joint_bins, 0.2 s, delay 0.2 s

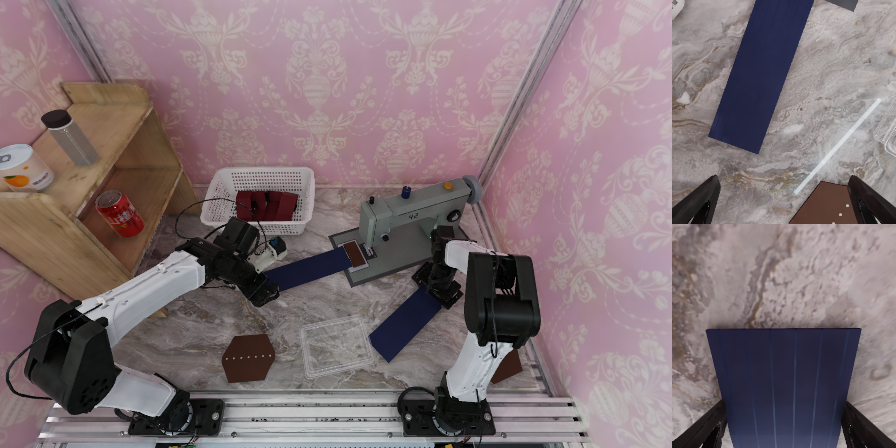R joints -4 104 58 -41 2 45, 308 -333 15, 5 -4 -100, -75 -66 -1, 83. L joints -28 85 61 -44 9 19, 281 131 131, 26 -31 -91, -75 -66 1, 94. Camera -128 -55 867, 63 0 -77, 0 -100 0

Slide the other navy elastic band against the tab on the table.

127 126 125 127 130 153 206 128 128 128 128 128 128 255
